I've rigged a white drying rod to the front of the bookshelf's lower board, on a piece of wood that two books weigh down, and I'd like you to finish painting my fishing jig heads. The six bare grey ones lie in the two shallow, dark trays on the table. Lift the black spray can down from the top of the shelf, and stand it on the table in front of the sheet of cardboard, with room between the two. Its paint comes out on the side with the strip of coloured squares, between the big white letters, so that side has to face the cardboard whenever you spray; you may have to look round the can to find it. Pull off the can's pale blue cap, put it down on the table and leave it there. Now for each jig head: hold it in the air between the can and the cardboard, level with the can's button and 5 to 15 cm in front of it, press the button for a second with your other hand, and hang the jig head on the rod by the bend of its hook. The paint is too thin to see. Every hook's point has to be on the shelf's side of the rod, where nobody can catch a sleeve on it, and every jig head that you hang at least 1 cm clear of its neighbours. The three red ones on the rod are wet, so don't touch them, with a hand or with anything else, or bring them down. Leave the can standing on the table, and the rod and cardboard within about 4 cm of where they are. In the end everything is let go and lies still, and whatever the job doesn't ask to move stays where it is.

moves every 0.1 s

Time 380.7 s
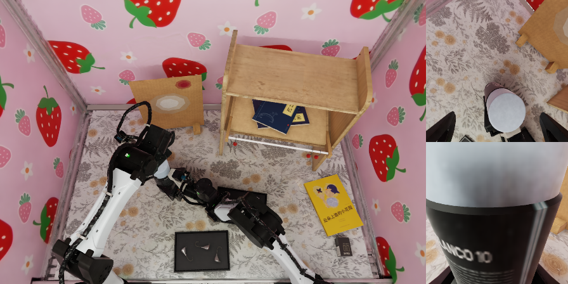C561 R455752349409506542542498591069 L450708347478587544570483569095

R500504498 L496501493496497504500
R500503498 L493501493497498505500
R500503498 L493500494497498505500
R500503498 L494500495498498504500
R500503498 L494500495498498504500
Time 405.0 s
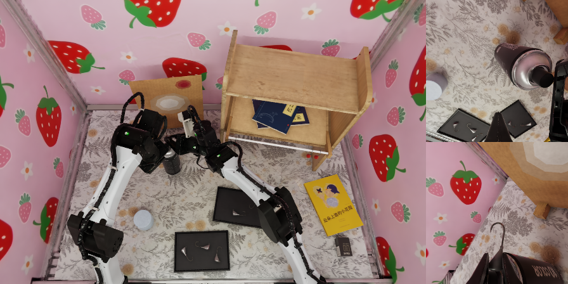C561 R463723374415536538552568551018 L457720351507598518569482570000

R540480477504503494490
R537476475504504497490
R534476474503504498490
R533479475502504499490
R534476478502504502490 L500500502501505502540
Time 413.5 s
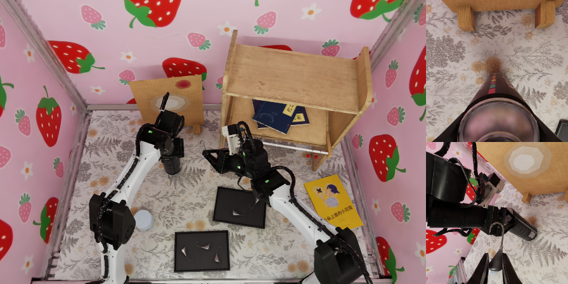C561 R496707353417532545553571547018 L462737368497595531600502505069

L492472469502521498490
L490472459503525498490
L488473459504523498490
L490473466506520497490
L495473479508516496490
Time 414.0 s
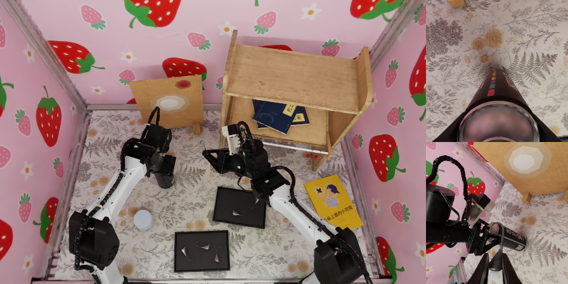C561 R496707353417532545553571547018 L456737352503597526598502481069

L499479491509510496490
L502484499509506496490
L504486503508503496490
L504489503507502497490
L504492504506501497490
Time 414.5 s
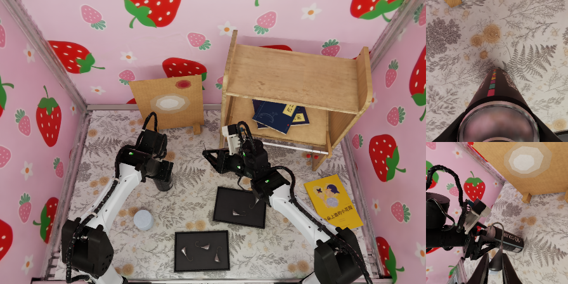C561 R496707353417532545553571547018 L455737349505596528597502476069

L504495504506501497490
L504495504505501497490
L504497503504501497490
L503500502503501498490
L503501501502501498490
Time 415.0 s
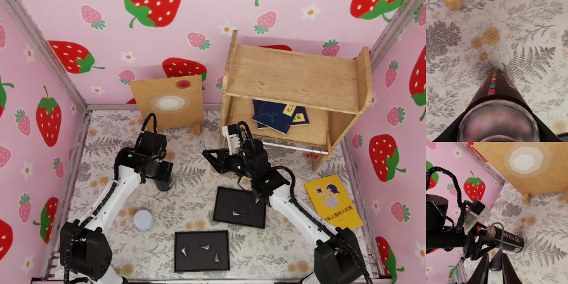C561 R496707353417532545553571547018 L455737350506595530597502476069

L503501501
L503501500
L503501500
L503501499
L502501499
L502501499
L503501499
L503501499
L502501499501501499527
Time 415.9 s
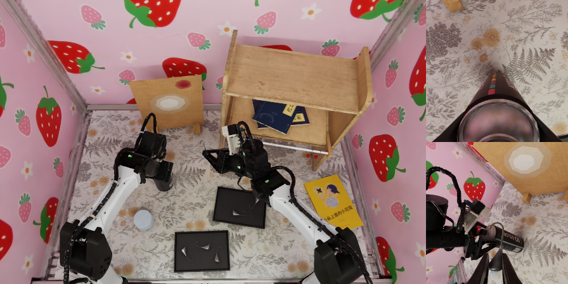C561 R496707353417532545553571547018 L455737350506595531597501476072

L502501499501501499527
L503500498500501499520
L503495501
L503494502
L503494502
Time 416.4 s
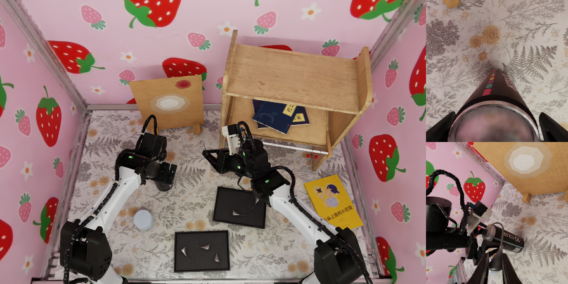C561 R496707353417532545553571547018 L455739349507595530597501475094

L502494501
L502494500
L500487495500500500500
L498479491498499500500
L497467489498496499500
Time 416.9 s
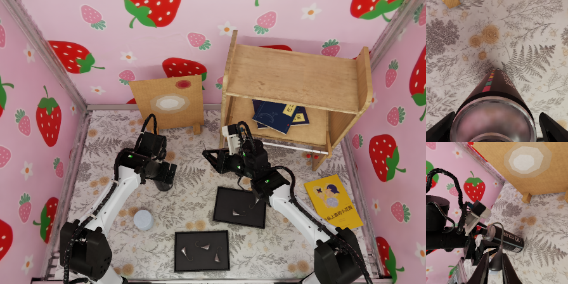C561 R496707353417532545553571547018 L455736349507595529597501475094

L496458488498492498500
L497463491497485496500
L498471494496478494500
L498482494494473493500
L498492494492471493500
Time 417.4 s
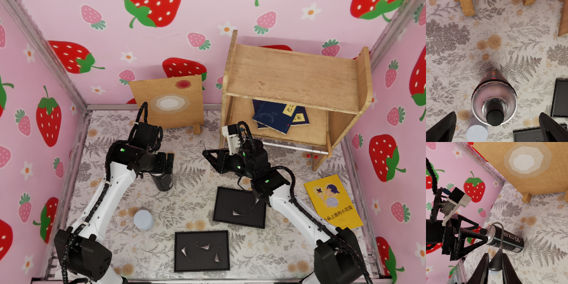C561 R496707353417532545553571547018 L455723350508595532600494493094

L497499495490470493500
L497503496490470493500
L498502495490469493500
L498500495490469494500
L498498496491469494500
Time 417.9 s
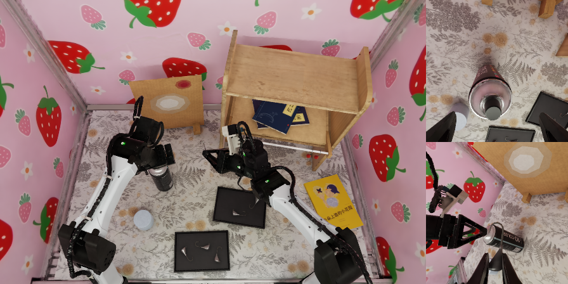C561 R496707353417532545553571547018 L456721351507596527595485527094

L497499496490469494500
L497498495490469494500
L498497496489469494500
L497497497490470495500
L496498497490471495500
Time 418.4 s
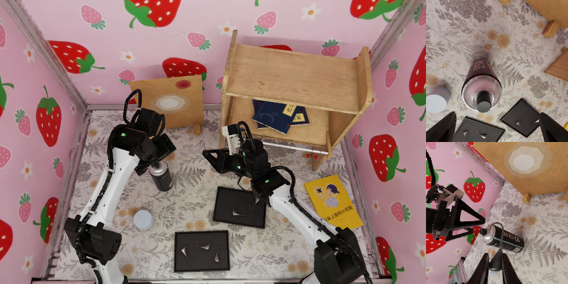C561 R496707353417532545553571547018 L457717353508597524579479557094

L494502494491478497500
L494504492493486499500
L493506492494491501500
L494506493495494501500
L494506494495496501500
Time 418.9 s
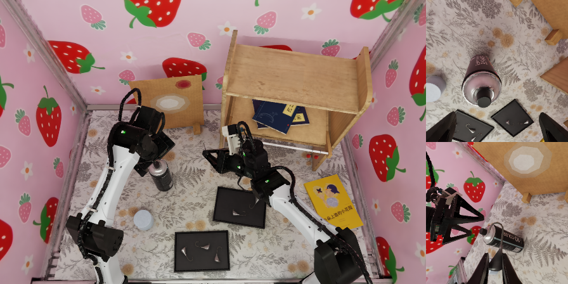C561 R496707353417532545553571547018 L457716352508597522570479568094

L495506495496496502500
L495505496496497502500
L497505497497498501500
L497504499
L498501501
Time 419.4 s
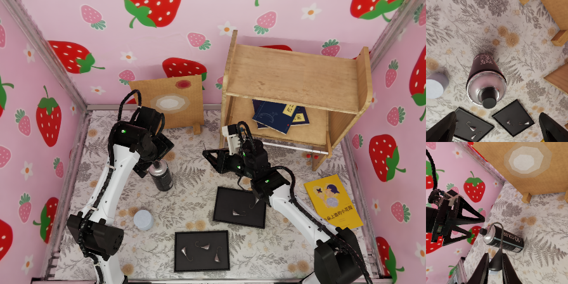C561 R496707353417532545553571547018 L456717351507598519568482571094

hold
hold
hold
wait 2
R489504504502498497490 L499502501501501501460
R478507507504495495490 L498504501501501501460
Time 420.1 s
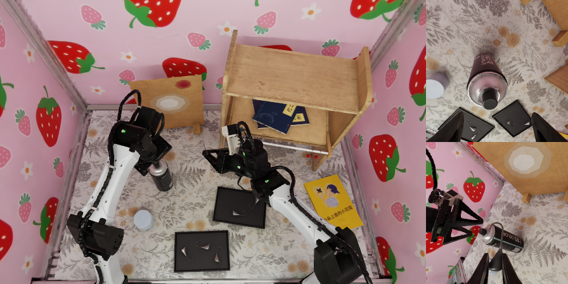C561 R495707354417533545553570548018 L456718351507598518568482571066

R467511511506492493490 L497508501501501501460
R457513509507490492490 L496511500500501501460
R459511506507490493490 L496509500501501501460
R460511507507490495490 L497502501502501500472
R461511509507490496490 L499498500503501500489
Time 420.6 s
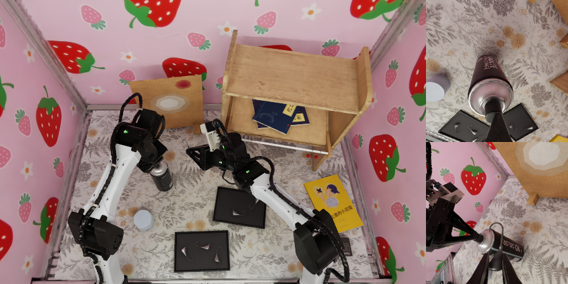C561 R481713358415536538553562558018 L455722351506599516568484572000

R463511510507491497490 L499496500503501500500
R462515510505488498490 L499496499503501500500
R463516510504487500490 L499495498
R466515510503486501490 L499495498
R476512504502489501490 L499495497
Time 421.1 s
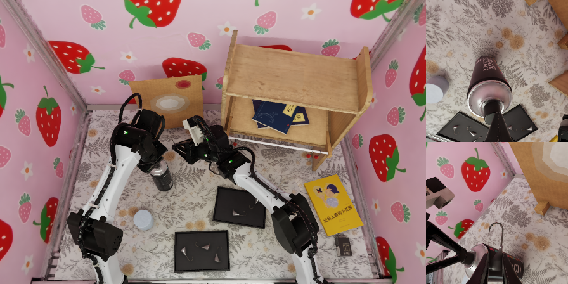C561 R469719365412535531547557567018 L455722351506598517568483571000

R478507500501491501490 L499495498
R478502499501492501490 L500496499
R477500501502493502490 L500497500
R479504499501493501490
R482508497499494500490
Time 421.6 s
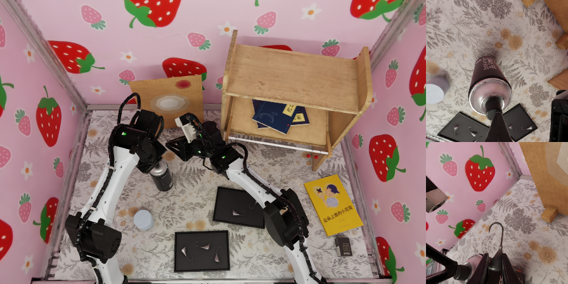C561 R463720368410533528542555572018 L454721351506598519569482571000

R484507497499495500490
R485506497499495501490
R485505497499495501490
R485505498499495501490
R487505497499496500490
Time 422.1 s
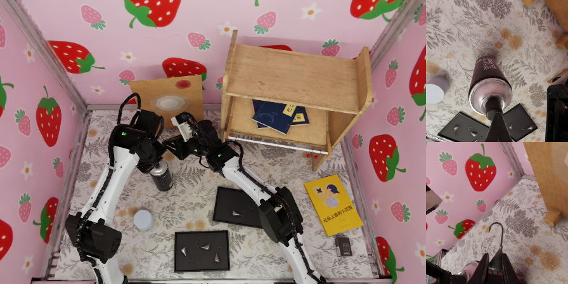C561 R459722370409533526541555573018 L454721351506598519569482571000

R489504495499496500490
R491504494499496500490
R492503494499496500490
R493504494499496500490
R493504494499497500490
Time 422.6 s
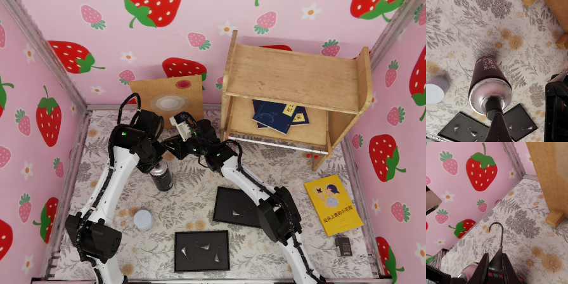C561 R458722370409533525540555573018 L454721351506598519569482571000

R494504495499497500490
R496503496
R498501498
hold
R501498501
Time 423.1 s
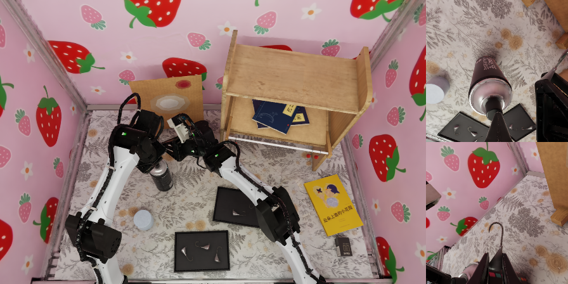C561 R457723368408533522538556573017 L454721351506598519569482571000

R501498501
R501498501
R501498501
R501498501
R501498501
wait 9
L501504501
L501508501
L501510500499500500500
L501508500498500500500
L501510498496500500500
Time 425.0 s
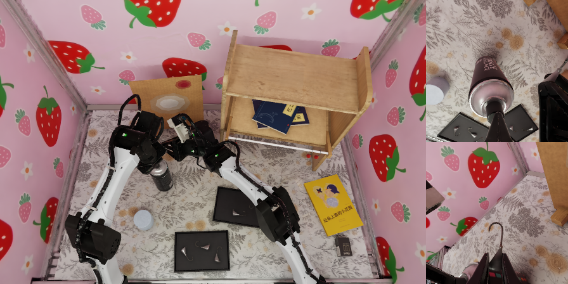C561 R457723368408533522538556573017 L454722351506598519569482571000

L500513497495500501500
L499519494492500502500
L498526490489500502500
L498525491489500502500
L498530488487500503500
L497534485485500504500
L496538484483500504500
L496538483483500504500
L496538482482500505500
L495540480480500505500
L495543478479500505500
L494545477478500506500
L494547475477500506500
L494547475477500506500
L494547475477500506500
L494547475477500506500
L494547475477500506500
L494547475477500506500
L494547475477500506500
L494547475477500506500
L494547475477500506500
L494547475477500506500
L494547475477500506500
L494547475477500506500
L494546476477500506500
L494547476477500506500
L494547476477500506500
L494547476477500506500
L496534483483500504500
R500500500 L498520490489500503500
L498518491490500502500
R514501497501503496490 L500505497495500501500
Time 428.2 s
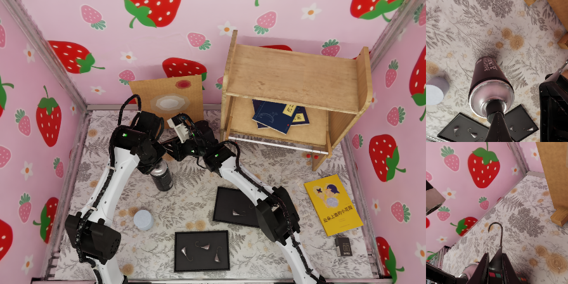C561 R457723368408533522538556573017 L454722351506598519569482571000

R527502494503505492490 L502493503500500499500
R526501493502504492490 L502494503
R532497490504506490490 L502495504
R537498489505508487490 L502500503
R539506485503509485490 L502502502
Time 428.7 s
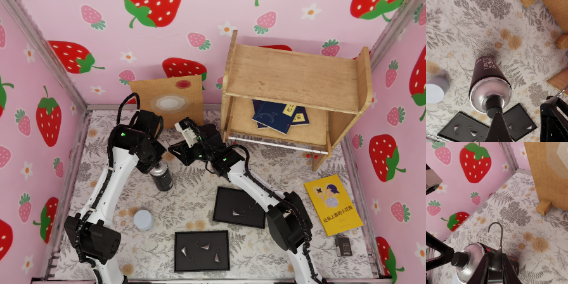C561 R467722364414542530549548573017 L454720351506598520569482570000

R541506484504510483490 L502502503
R543509484505511481490 L502503503
R538513486504509483490 L501504502
R539514486505509481490 L501503500
R542516486506510480490
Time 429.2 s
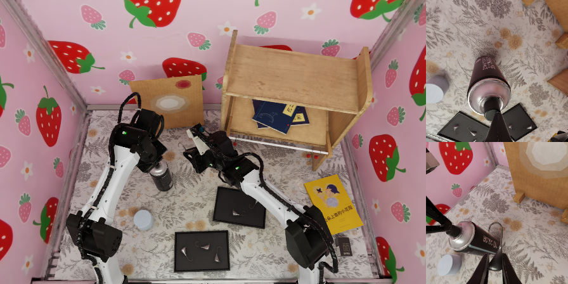C561 R481720359428554543564531570017 L455721351506598518569482571000

R537517486504509482490
R539515486505509481490
R541512485507510480490
R534514485505508483490
R536512485506508482490
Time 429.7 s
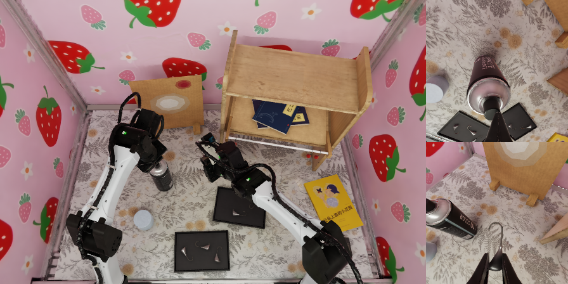C561 R495721354445562556576510564017 L455721351507598518569482571000

R539511487508509481490
R533513488505508484490
R536511488506509482490
R538508489508510481490
R545509487510511478490
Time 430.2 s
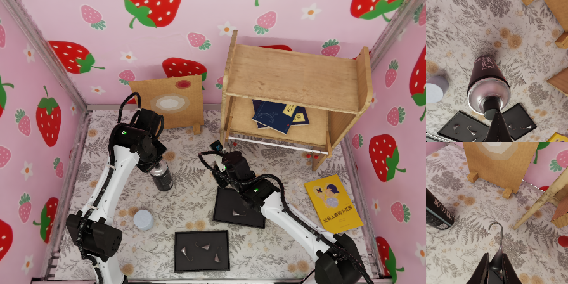C561 R508721351463564568582488556017 L455721352507598518569482571000

R549506487511512477490
R549503490512512477490
R549501491512513477490
R547499492513513477490
R546497492514513477490
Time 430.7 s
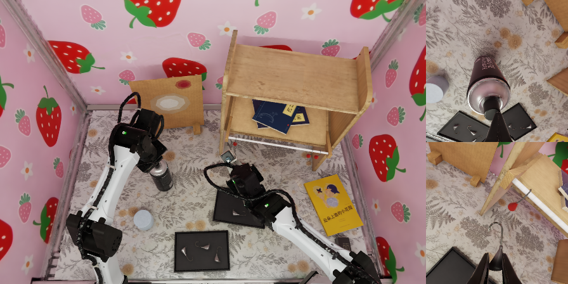C561 R525719347489558581581458541017 L455721352507598518569482571000

R544494493514513477490
R544492494514513478490
R542489495514514478490
R541489494514514478490
R540488493514515478490
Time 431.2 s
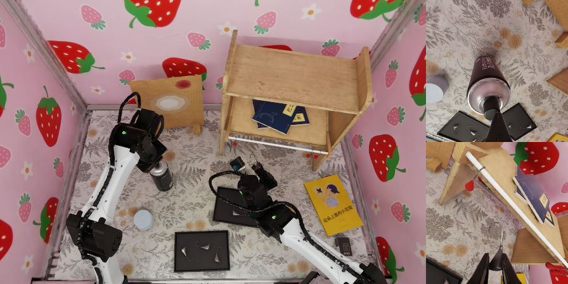C561 R540714345515543589571433521017 L455721352507598518569482571000

R539488493514515478490
R538487493513515478490
R536486493512515478490
R536486493511516478490
R537487493510517478490
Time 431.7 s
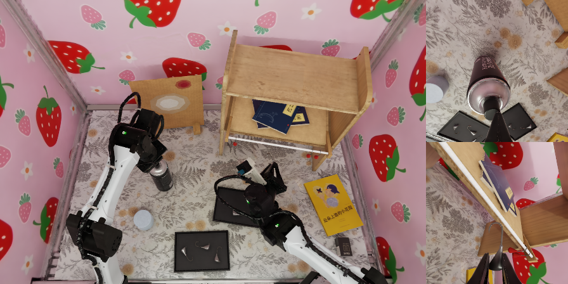C561 R552710343536522590551414501017 L455721352507598518569482571000

R538489493508518478490
R539489493507519479490
R540491494505519480490
R536495495503517481490
R527500497501514485490
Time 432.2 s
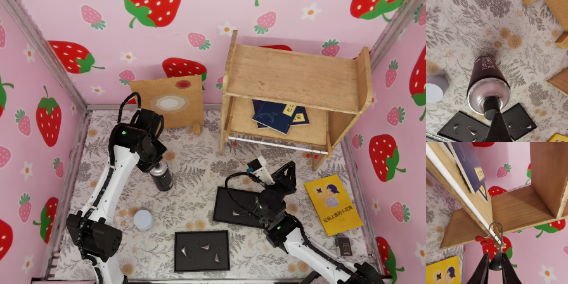C561 R565705342557503582526405486017 L455721352507598518569482571000

R521505499499510489490
R516507501498508492490
R516511502497507493490
R513515503496506494490
R511517503495504494490
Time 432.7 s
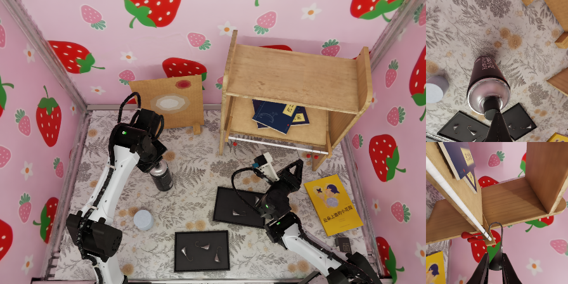C561 R571704343564498577516403484017 L455721352507598518569482571000

R510517502495504495490
R509517502496503495490
R509518503495503495490
R507517502496502496490
R505515500496502497490
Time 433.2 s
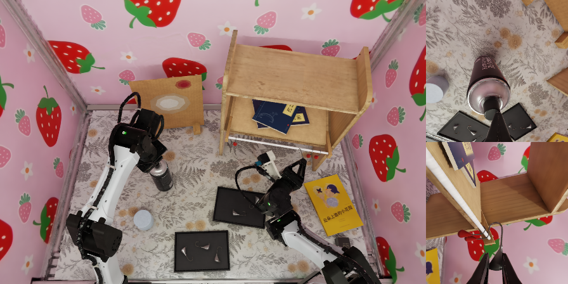C561 R574705344567497574512402485017 L455721352507598518569482571000

R503514499497501498490
R502515499497501498490
R502516500497500498490
R502516500496500498490
R502513500497500499490
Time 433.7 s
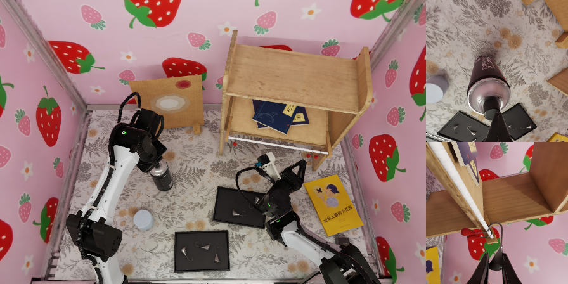C561 R574707344568497574510401487017 L455721352507598518569482571000

R501507500
R500504500
R500504500
hold
hold
